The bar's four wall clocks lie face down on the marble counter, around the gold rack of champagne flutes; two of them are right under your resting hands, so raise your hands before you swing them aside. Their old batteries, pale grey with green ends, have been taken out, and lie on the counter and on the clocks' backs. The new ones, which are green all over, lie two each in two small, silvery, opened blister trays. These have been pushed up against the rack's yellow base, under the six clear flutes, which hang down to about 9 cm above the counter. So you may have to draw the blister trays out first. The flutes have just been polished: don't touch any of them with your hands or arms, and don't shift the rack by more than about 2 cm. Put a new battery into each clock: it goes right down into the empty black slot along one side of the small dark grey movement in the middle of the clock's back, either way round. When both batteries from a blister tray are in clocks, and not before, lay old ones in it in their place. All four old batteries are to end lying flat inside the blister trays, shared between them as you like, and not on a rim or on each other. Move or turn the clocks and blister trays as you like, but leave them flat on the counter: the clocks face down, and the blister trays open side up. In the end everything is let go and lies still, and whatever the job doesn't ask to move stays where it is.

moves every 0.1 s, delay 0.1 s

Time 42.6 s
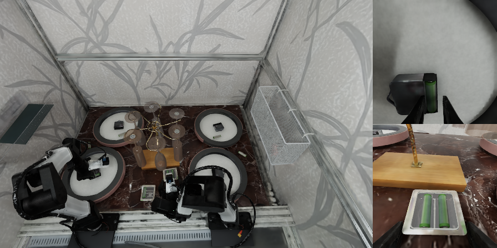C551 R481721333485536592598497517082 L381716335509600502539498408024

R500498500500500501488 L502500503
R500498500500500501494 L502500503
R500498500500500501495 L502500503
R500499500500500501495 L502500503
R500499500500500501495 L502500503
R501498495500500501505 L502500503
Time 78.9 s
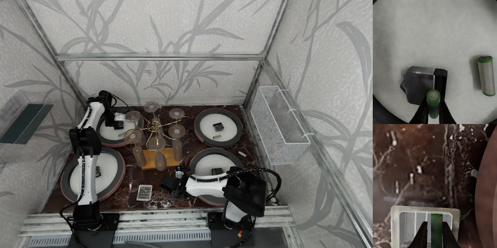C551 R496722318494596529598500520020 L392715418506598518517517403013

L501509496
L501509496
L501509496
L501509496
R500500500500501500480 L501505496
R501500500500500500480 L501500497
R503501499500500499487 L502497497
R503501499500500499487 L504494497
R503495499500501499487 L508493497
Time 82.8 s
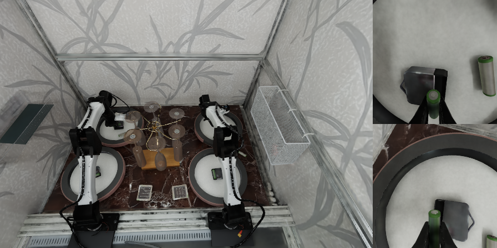C551 R553709423547581536544514411014 L392715418506598518517517403013

R502491502503502497490 L510508496
R503491503503502498490 L510508496
R501492503503501499490 L510508496
R500493503 L510508496
R499494502 L510508496
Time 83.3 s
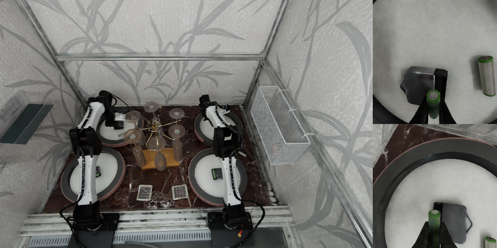C551 R554708423550579535542513410014 L392715418506598518517517403013

R499494502 L510508496
R499495502 L510508496
R499495501 L510508496
R499495501 L510508496
R499496500 L510508496
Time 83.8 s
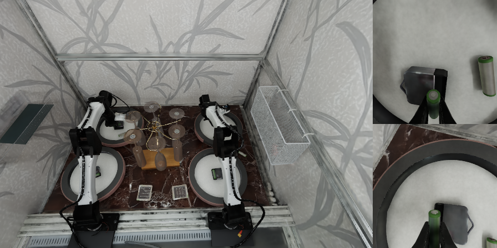C551 R554708423550578536542514410014 L392715418506598518517517403013

R499496500 L510508496
R499496500 L510508496
R499496500 L510508496
R499496500 L510508496
R499496500 L510508496
R499497500 L510508496
R499497500 L510508496
R499498500 L510508496
L510508496
L510508496
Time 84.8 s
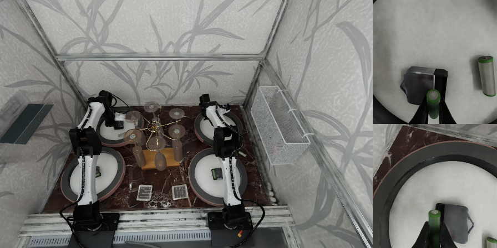C551 R554707423550578537542515411014 L392715418506598518517517403013

L510508496
R502505499499501500490 L508500496
R504508500 L505492497
R505511500499502500490 L507484497
R506514500 L510476495
R507515500 L511478495
R507517500499503500490 L511481494
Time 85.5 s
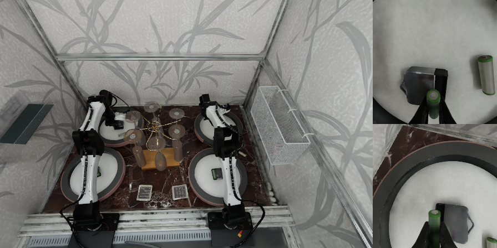C551 R554707424550578537542515411014 L392715418506599515517514402013

R506518500 L511488494
R505518500 L509493496
R505519500 L509495497
R506520500 L509498497
R506521499 L509499497
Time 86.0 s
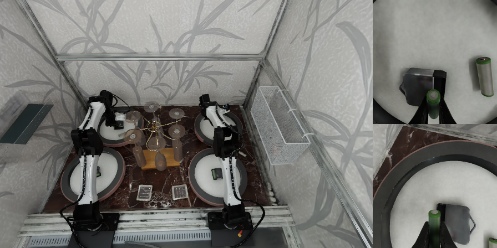C551 R554707424550578538541517411014 L393715418506598516517515403014

R506522499498502499490 L509501496
R506524498497502499490 L509503496
R506524498498502499490 L509505496
R506525499498502499490 L509507496
R506526499497502499490 L509509496
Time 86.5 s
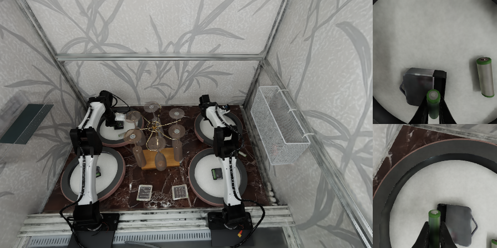C551 R554708424550578538541517411014 L393715418506598517517516403014

R506521500498502499490 L509509496
R505520500498502499490 L509509496
R506521499498502499490 L509509496
R506521499497502499490 L509509496
R506521498497502499490 L509509496
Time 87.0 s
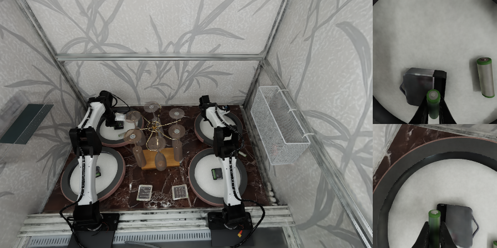C551 R554709424550578538541517411014 L393715418506598518517517403013

R506520498497502499490 L509509496
R505518498497501499490 L509509496
R503513498 L509509496
R501506498 L509509496
L509509496
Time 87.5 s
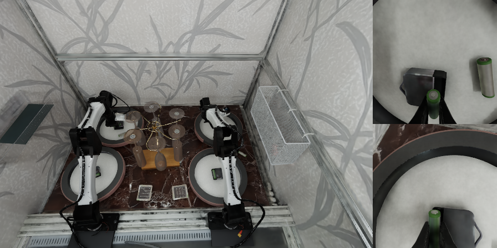C551 R555714424551578536540515410014 L393715418506598518517517403013

L509509496
L509509496
L509509496
L509509496
L509509496
L509508496
L509508496
L509509496
L509508496
R499501498 L509505496498501498490
R499502497499498500490 L510501496
R497502497 L511497497
R495502496 L511494497
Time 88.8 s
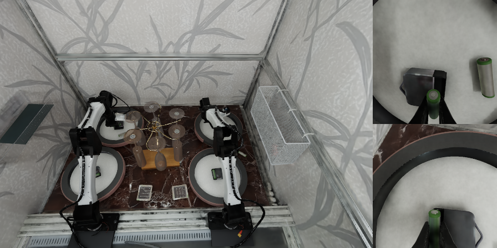C551 R556714424552577537540516410014 L393715418506598518517517403013

R493501496 L511491497
R493502494498498501490 L512488497
R493502495498498502490 L512488497
R493502495498498502490 L512488497
R494502495497498502490 L511488497
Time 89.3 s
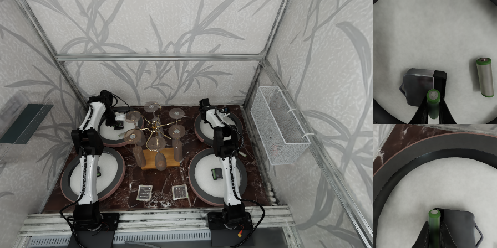C551 R556714424553576538540517410014 L393715418506599516516515402013

R493502496497498502490 L510487498
R494502495497498502490 L508484500
R494502495497498502490 L508481500
R494502496497498502490 L507482500
R494501496497498502490 L505483501
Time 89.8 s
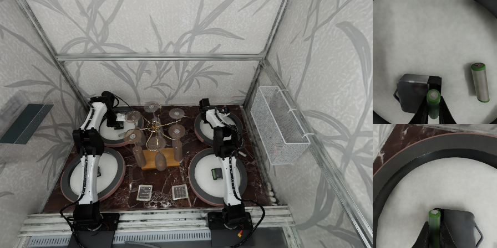C551 R556714424553576538540517410014 L395716417507599513516512402013

R494502496497498502490 L502483502503499500490
R494502496497499502490 L500484502503499500490
R495502497498499502490 L499485502503499501490
R496501497 L499490501
R497501498 L499493500
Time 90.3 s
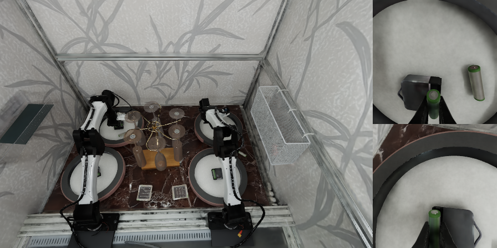C551 R555714423552577537541516410014 L396713417508599515517513402013

R497501498 L499496500
R497501498
R498501498 L499503500
L499504500
L499504500
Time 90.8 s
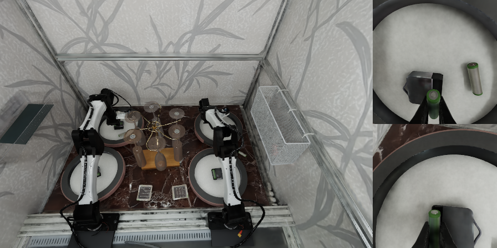C551 R554714423551577537541516410014 L396711417508598516517515403013

L499504500
L499504500
L499504500
L499504500
L500504500
R500501500500500500514 L500506499
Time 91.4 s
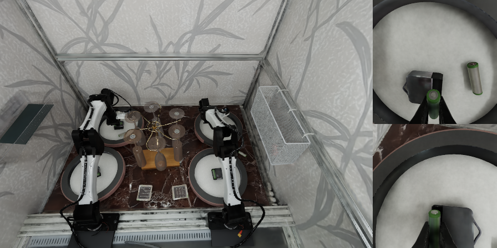C551 R554714423551577537541516410014 L396711417507598516517515402013

R500500500500500500511 L500508499
R500500500500500500509 L500510499
R503501501 L500505501
R504501501 L500500503
R503501501 L499497503503500500490
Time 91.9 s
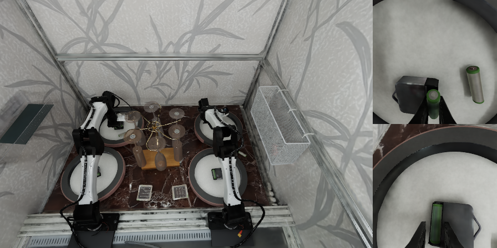C551 R553714423550578537542515411024 L396716416507599513516512402014

R503501501 L500497501
R503501501 L500498500
R503501501 L499499501
R503501501 L499500500
R503501501 L499502501
